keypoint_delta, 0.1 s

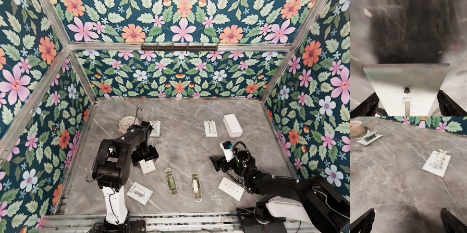R 236 845 417, -46 48 75, 86 1 52, 91. L -132 899 390, 8 98 -16, 92 -1 40, 81. Camera 923, 1 79 61, 100 -2 0

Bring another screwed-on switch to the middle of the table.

R500500500496500497504501502 L500502500461501484536499516
